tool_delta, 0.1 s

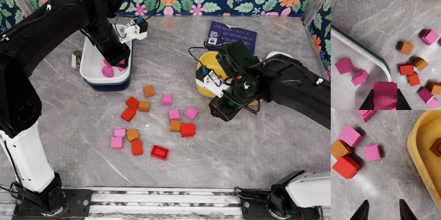R 149 598 336, -20 95 23, 68 -3 73, 44. L -136 551 470, 17 97 15, 58 2 -81, 31. Camera 701, -1 88 48, 100 1 0

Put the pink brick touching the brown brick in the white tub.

R531438530517496450499 L534426500500520492469
